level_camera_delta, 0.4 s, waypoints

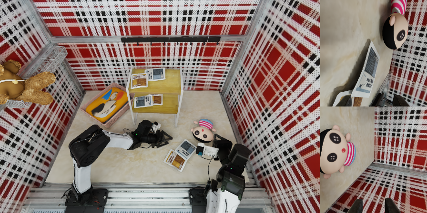R 269 663 337, -2 38 92, -1 -92 38, 25. L 44 807 399, 89 45 10, 44 -89 10, 46. Camera 881, 0 77 63, 100 1 0

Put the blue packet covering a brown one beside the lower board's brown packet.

R500500500500500500501 L516518488503524492501
